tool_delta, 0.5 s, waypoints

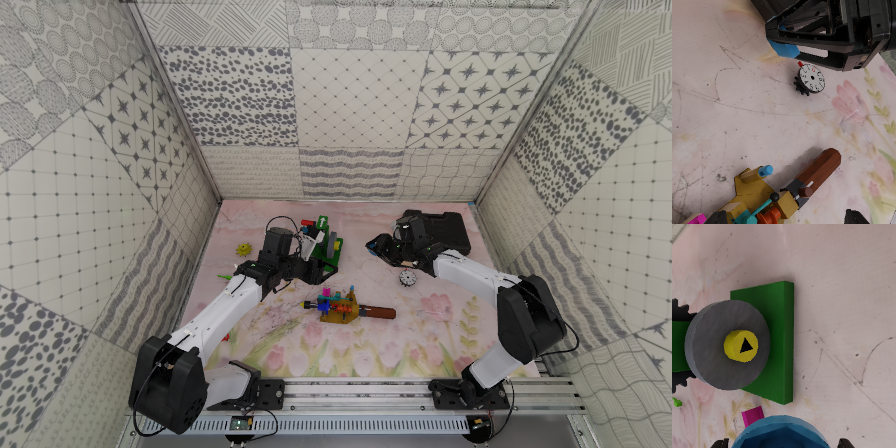R 138 744 506, -56 66 51, 70 70 -14, 46. L -14 682 401, 78 53 34, 61 -51 -60, 57. Camera 888, 1 77 64, 100 -2 0

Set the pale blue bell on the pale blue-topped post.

R467387423554463545455 L560535485462542532501
